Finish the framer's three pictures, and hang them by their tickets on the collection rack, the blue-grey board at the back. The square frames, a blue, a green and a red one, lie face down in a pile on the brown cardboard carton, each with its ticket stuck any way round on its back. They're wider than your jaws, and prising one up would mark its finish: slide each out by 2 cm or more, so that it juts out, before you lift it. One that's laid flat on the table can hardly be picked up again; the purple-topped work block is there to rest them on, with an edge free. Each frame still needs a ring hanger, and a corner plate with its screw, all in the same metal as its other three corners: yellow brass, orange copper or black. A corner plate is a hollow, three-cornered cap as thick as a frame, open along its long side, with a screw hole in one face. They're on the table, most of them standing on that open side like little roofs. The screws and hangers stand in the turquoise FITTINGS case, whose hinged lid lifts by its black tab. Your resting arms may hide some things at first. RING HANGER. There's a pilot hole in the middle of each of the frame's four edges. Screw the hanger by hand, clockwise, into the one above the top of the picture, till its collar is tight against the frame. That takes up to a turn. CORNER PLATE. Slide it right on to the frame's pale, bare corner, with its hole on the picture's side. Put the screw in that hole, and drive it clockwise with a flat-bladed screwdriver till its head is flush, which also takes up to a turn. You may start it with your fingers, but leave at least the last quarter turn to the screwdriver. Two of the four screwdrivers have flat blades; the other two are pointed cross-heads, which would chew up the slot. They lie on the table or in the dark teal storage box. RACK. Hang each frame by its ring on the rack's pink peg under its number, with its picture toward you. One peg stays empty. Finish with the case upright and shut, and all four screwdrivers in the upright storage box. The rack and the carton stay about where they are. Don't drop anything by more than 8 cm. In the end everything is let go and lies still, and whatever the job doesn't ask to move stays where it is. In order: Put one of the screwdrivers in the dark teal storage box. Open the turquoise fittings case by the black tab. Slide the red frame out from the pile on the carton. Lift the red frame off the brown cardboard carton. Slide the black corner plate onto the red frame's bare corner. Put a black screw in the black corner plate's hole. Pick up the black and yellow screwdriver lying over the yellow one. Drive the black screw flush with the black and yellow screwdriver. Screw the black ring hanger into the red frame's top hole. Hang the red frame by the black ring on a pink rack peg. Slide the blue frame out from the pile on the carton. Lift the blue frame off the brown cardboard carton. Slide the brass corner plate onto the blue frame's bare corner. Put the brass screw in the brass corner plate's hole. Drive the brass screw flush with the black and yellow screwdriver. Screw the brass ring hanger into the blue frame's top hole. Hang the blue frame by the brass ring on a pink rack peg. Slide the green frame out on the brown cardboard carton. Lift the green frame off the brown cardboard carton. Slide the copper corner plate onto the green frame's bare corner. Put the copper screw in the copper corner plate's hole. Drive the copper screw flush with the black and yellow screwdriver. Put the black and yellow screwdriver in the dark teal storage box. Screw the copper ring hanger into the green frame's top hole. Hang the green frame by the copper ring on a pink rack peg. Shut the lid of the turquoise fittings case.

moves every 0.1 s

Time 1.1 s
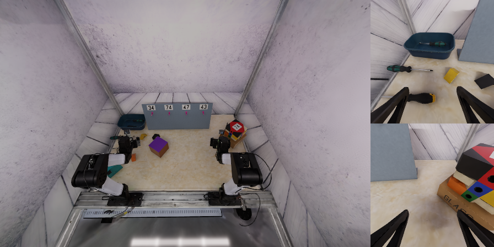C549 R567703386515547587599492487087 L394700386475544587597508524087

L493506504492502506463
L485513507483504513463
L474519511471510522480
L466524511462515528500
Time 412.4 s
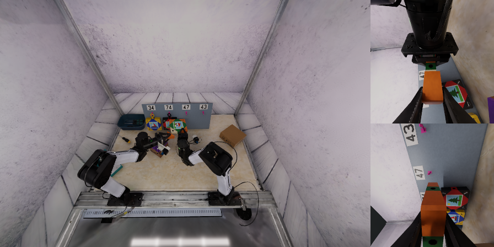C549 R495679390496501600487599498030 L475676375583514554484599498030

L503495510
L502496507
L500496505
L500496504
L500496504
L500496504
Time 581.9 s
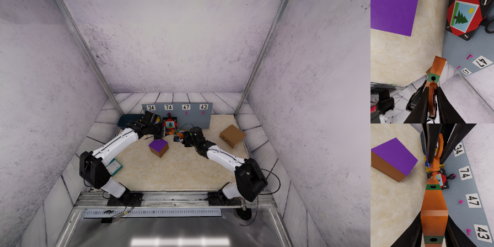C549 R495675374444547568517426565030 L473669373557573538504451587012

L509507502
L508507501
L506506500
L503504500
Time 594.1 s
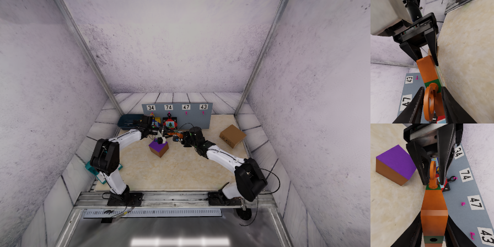C549 R493674373440546566519428567030 L479672377596528503475590465030

R507500506499506502490 L470495498489494504527
R509499507494511508490 L474488501486490504527
R512503510486517516490 L482479501476482504514
R512508509479519522490 L488474502466475504500
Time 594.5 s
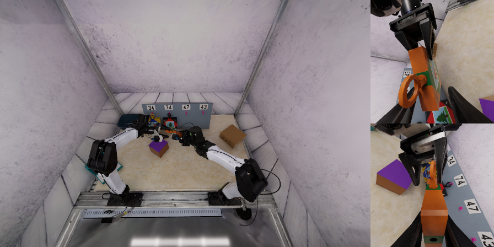C549 R489668372434538565529433568030 L473670378595531507475586455056

R513510509477520524490 L491469501458468503500
R516514511476521523490 L493467500455464501500
R519519512475522520490 L494467498454461497500
R521523514474522518490 L493468498454460494500
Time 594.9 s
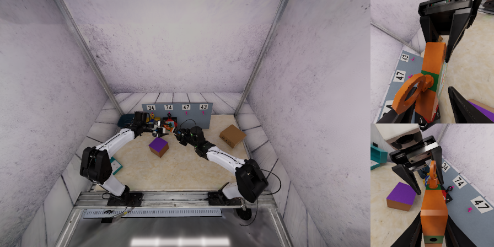C549 R485662371427527563549456575030 L473661379589538524493564424056

R522526515473522517490 L492471500454459490500
R523529516472522516490 L491474501455458487500
R524530517471522516490 L492475504457457482500
R524529518471522517490 L492473505460456479500
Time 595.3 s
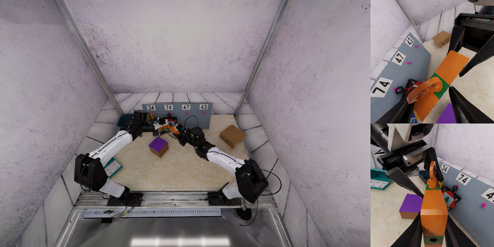C549 R484660370423522560558484580030 L473656379581544539523536410059

R523527518471522518490 L497469508461455471500
R521527518471522519490 L501465510462454465500
R519530517472520517490 L506467510468459463500
R516532514473516514490 L509472508476466465500
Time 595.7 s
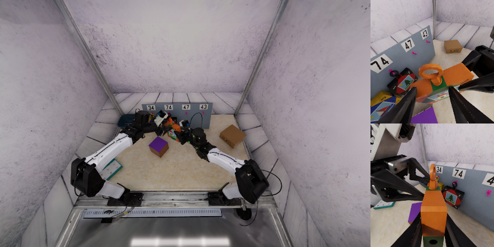C549 R486657372426515565567515573030 L475652380573542554559500420057

R514534511477513509490 L509481505484476472500
R512534509481510504490 L508488502489483479500
R510533508486508500490 L504491501493489485500
R509532508489507497490 L501491500496493490500
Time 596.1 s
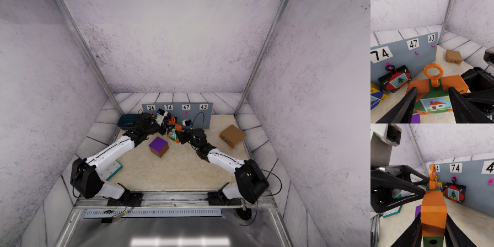C549 R487658372427515567568530567030 L478651381570537561570482431057

R509530508491506495490 L499491499498495492500
R508530508492506494490 L499491499499497494500
R508531508493506493490 L499492498499497494500
R508530507493506493490 L499492498499498495500
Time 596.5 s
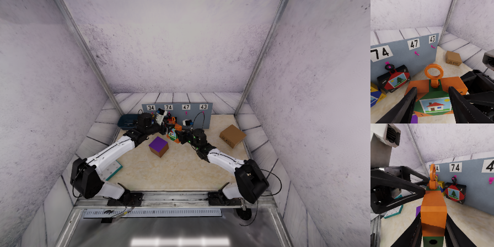C549 R487659372427515567568532566030 L478651381570537561571479432057

R508529507493505493490 L498492498500498496500
R508525507494505494490 L498490499501499497500
R510521507495506494490 L497491499502499498500
R510517507496506495490 L496493499
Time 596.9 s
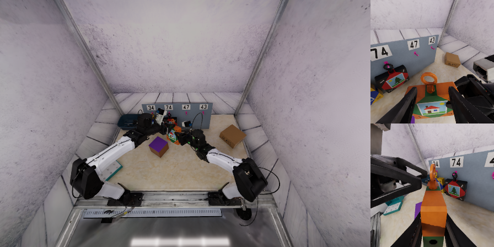C549 R487663372427520566568532566030 L478650381570535562571476433057

R509511506497505497490 L497495499
R507506506498504498490 L498498500
R505502504499503499490
R503500503 L499502501
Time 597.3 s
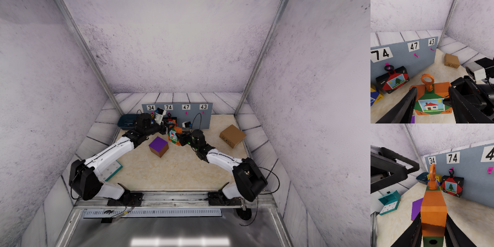C549 R488666373430524567571531563030 L478648380571534562570476433057

R502498502 L499502500
R501497501 L500502500
R500497501 L500502500
R500497500
R500497500 L500502500
R500497500
R500497500
R499497500
R499497500
R499497500
R499497500 L504506506498499498500
R499497500 L508510512497498496500
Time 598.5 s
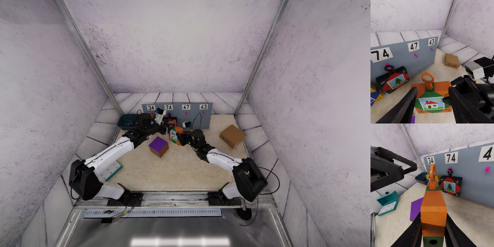C549 R489666373431524568572531562030 L478648381571533562570477433057

R499497500 L507510512497498496500
R499497500 L509512515496498496500
R500498500 L509510515496498495500
R500497500 L509507515497498494500
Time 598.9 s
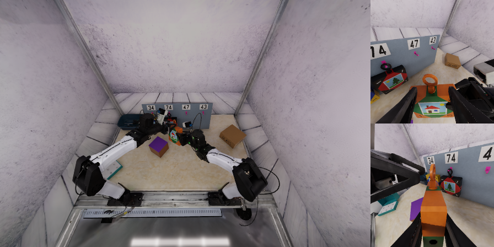C549 R489666373431524568572531562030 L480653384570535562571473435057

R500497500 L508503513498498494500
R500498500 L507500511499498495500
R500498500 L507500510499498496500
R500498500 L507502511498498496500
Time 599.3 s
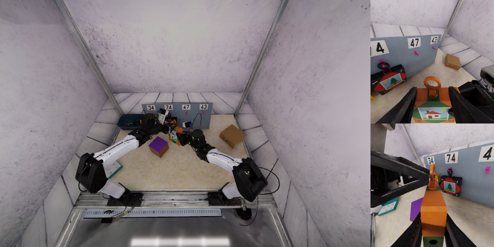C549 R489666373431524568572531562030 L481655386570535562571470437057

R500498500 L507503511498499496500
R500498500 L508502511498499496500
R500498500 L507498509500499496500
R500498500 L506494508501499496500
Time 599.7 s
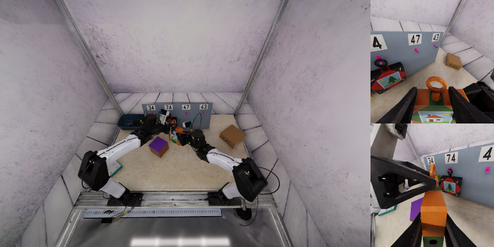C549 R489666373431524568572531562030 L482658387570536562572468438057

R500498500 L505492507501499497500
L505493506501500497500
L505493506501500497500
L505495506
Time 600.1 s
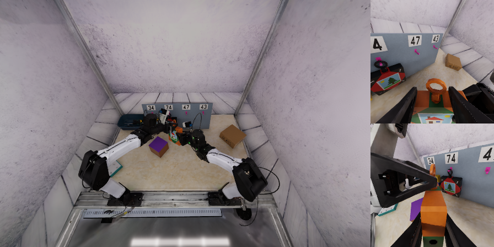C549 R489666373431523568572531562030 L482657388570535562571467438057

L504495505
L502496503
L501497501
L501498500
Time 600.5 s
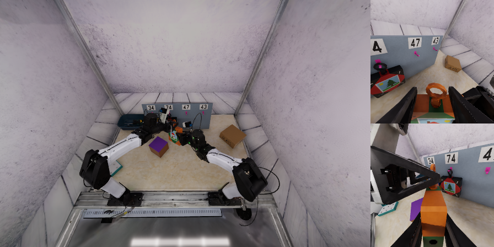C549 R489666373431523568572531562030 L483656389570533563571466438057

hold
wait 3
L502499498
L503498497
L503498497
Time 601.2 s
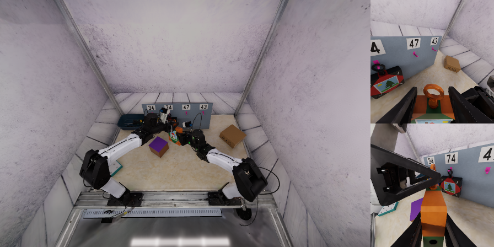C549 R489666373431523568572531562030 L484655388571533562570466437057

L501499498
hold
L498500500
L498500500
L498501499
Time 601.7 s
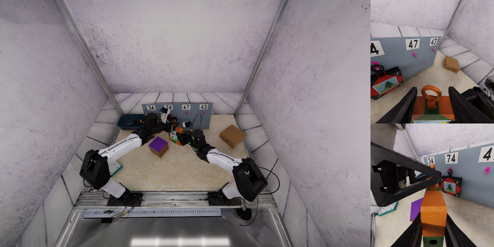C549 R489666373431523568572531562030 L484655388571532562570466437057

L498502499
L498502499
L498502499
hold
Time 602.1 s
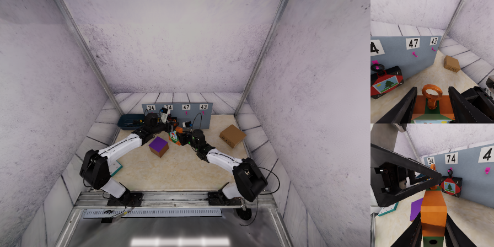C549 R489666373431523568572531562030 L484655388571533562571466438057

hold
hold
hold
L500499499501501500460
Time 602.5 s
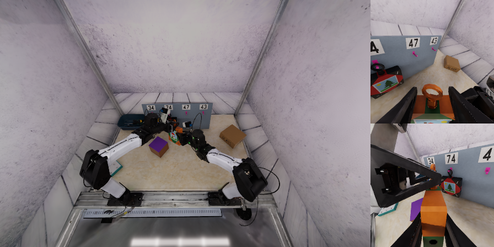C549 R489666373431523568572531562030 L484656388571534562571466438048

L500499499501501500460
L500499499501501500462
L501499498501501499469
L501499498501501499469
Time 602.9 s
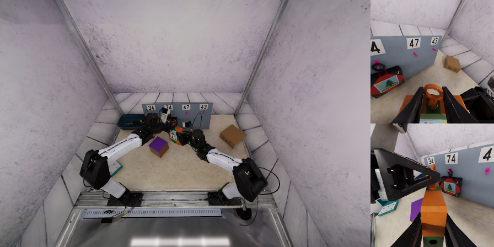C549 R489666373431523568572531562030 L484656388570534563571466438033

L501499498500501500469
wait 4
R500500500500500500521
R500500500500500500521
R500500500500500500519
R500508500 L500496501
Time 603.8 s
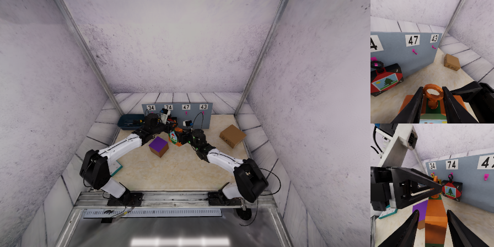C549 R489661374430518569571531563049 L484657387571536561571466438033

R500516499495500497500 L500494502503500499490
R500517499495500497500 L500493502503500499490
R507516492495500497515 L500494502503500499490
R514514484494499496515 L500494502503499498490
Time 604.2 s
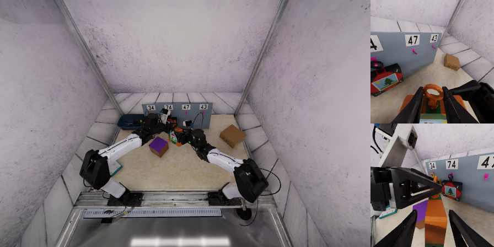C549 R489662373430519569571531563060 L484657387571536561571466438033

R522511477495499497508 L500494502502499498490
R527506472496500497500 L500495502
R522506476497499498500 L500496501
R517509481497499498500 L500496501
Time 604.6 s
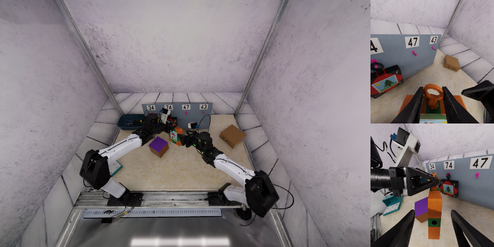C549 R497658366431518570571531563064 L484656388571534561570466437033

R509515489496499497500 L499497501
R505519493495499496500 L499498501
R502518495495499496500
R502517495496499497500
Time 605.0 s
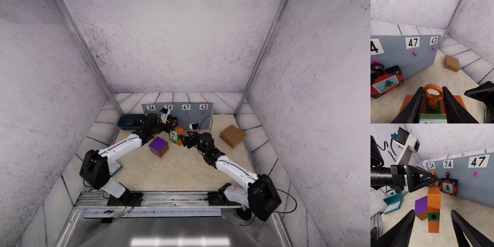C549 R498659365431519570572531562064 L484656388571533562570466437033

R501515496497499497500
R501513496497499498500
R501511497498499498500
R501507498
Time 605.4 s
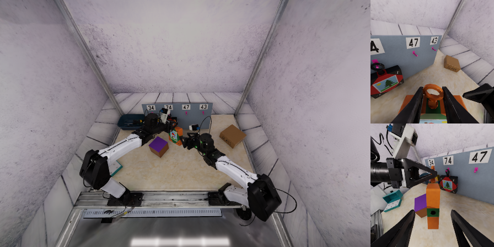C549 R498662364431522569572532562064 L484656388571534562571466438033

R501503499
hold
hold
hold
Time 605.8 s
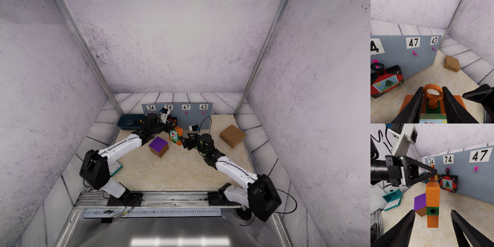C549 R498662364431523568572531562064 L484656388571534562571466438033

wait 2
R515501502501502497500 L502501510503496502490
R531502505502503494500 L504503520505491504490
R551503505504505490500 L509507541510479507490
R561505502504506487500 L515515559514470510490
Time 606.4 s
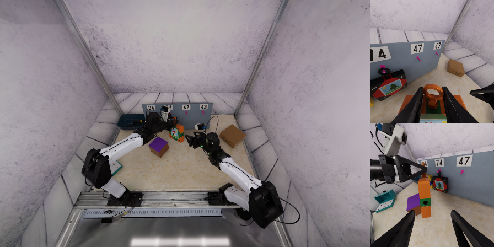C549 R511661367437523574578525558064 L486653393563530571577471443033

R561510495503505485500 L517529564516462513490
R557513489502503485500 L512536561516456514490
R552515484501503486500 L509538547516455514490
R549515482501503487500 L509534535516457512490
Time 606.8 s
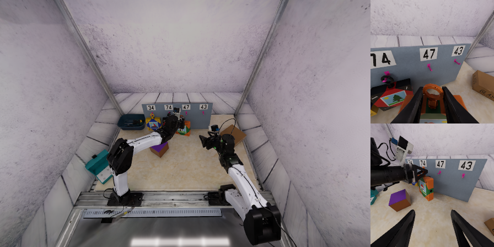C549 R533661365449525582586511550064 L496664408531525592595489471033

R541512482501504489500 L509532519514463510490
R535510483501504491500 L510534509511468509490
R524508487500503494500 L508534502507476508490
R519507491499503496500 L507533500504483507490
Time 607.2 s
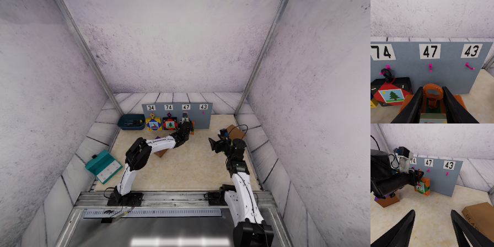C549 R547661361459525588591501542064 L503672410506516599600496495033

R508507495 L501527500502489506490
R502507497 L497521502500492505490
R498507498497498500500 L496517502500495505490
R498506499497498500500 L496517503499496505490
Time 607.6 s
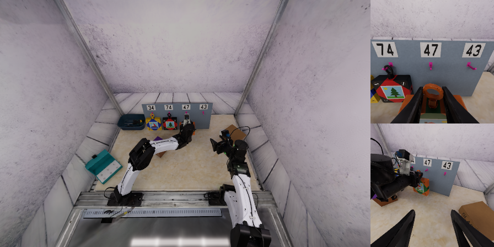C549 R548661360460525588591499541064 L504673409500513599600496500033

R498506500 L498520502498497506490
R498504500 L498522502498497506490
R499504500 L499520502498498506490
R499503500 L499516501498499504490
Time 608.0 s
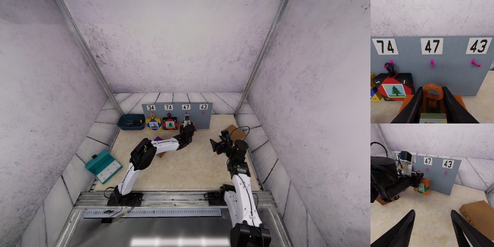C549 R548662359459527587591500542064 L503677410497514599600500503033

L500508500
hold
hold
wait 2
L500499509
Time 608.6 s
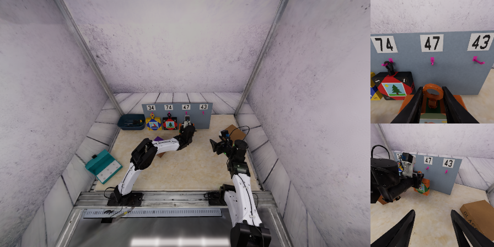C549 R548662359459527587591500543064 L503678410497514599600501503033

L499500518
L499501525499501501490
L498505528497501502490
L498509521496502503490
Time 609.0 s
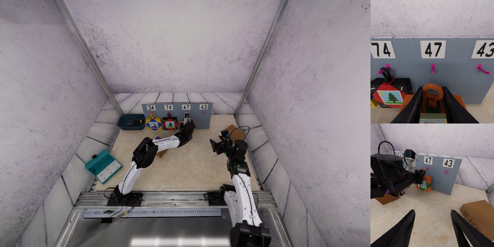C549 R548662359459527587591500543064 L502676417495513599600499505033

L501510517496502503490
L503511514496503502490
L504510514497503502490
L502509513497503502490
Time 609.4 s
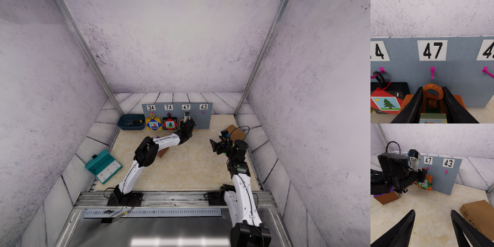C549 R548662359459527587591500543064 L503677421496514599600500504033

L500508512498502501490
L500506512
L500504511
L501503511499501500490
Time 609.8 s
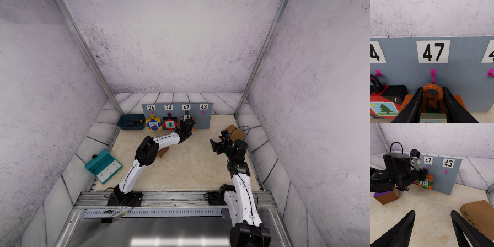C549 R548662359459527587591500543064 L502677424496514599600500504033

L500503510
L501504508
L501506505
L501507503
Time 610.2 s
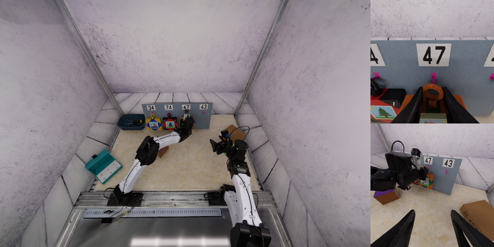C549 R548662359459527587591500543064 L502676426495514599600499505033

L501507503
L501507502
L500506502
L500504502
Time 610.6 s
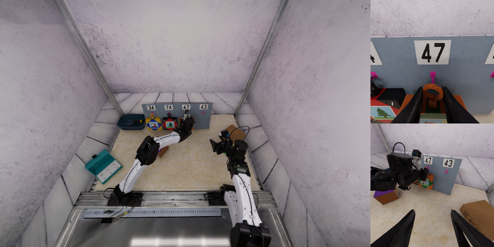C549 R548662359459527587591500543064 L502678426496515599600500504033

hold
hold
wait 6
L500499502
L500498504501499499490
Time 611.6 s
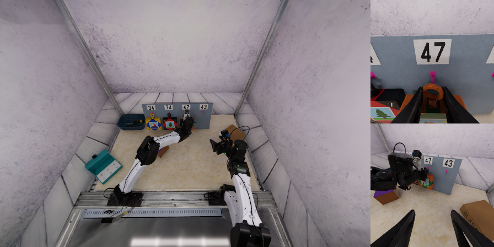C549 R548662359459527587591500543064 L503678427497515599600500503033

L500498506
L499500507501499499490
L498502507
L497502507501499499490
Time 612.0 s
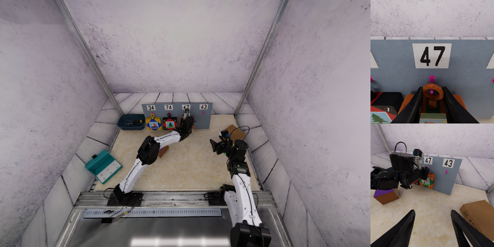C549 R548662359459527587591500543064 L503677429496513599600498504033

L498502505
L499502503
hold
hold
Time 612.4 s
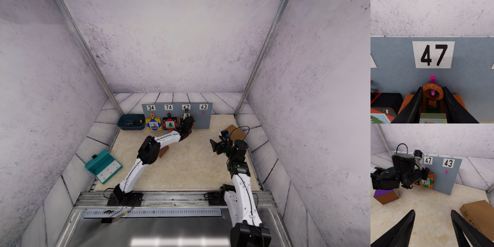C549 R548662359459527587591500543064 L502678429496514599600498504033

hold
hold
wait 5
L500500503
L500502506
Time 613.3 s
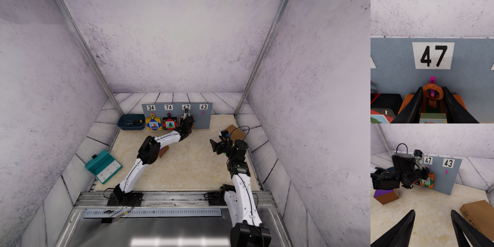C549 R548662359459527587591500543064 L503677430496513599600498504033

L500502505
L499504506
L498505507
L498508506
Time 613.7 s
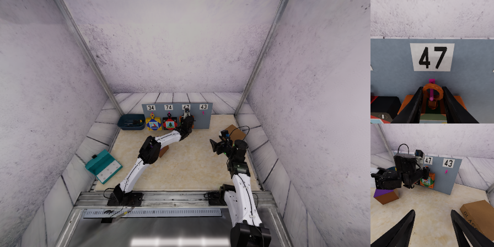C549 R548662359459527587591500543064 L503678431496512599600498505033

L498511504
L497512503
L497512503
L497510502
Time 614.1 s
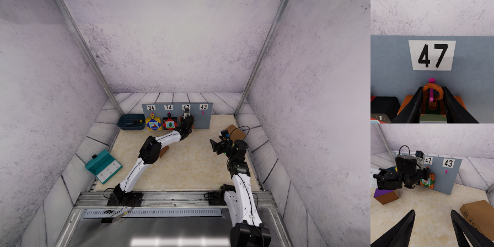C549 R548662359459527587591500543064 L503679432496512599600498504033

L497508502
L497508502
L498508501
L498508501
L497508501
L498508501
L498508501
L498507501
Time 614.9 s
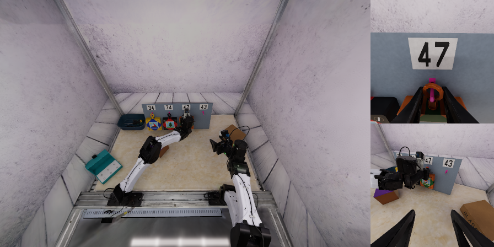C549 R548662359459527587591500543064 L503680432496512599600498504033

L499504500
L499503499
L499502499
L499502500
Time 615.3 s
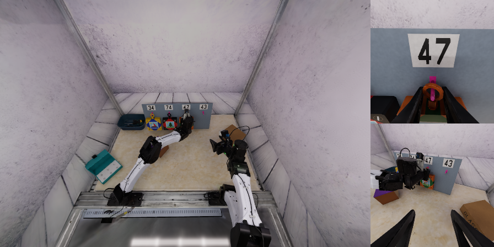C549 R548662359459527587591500543064 L503681432496512599600498504033

hold
hold
hold
L500499500499500501524
L500499500499500501524
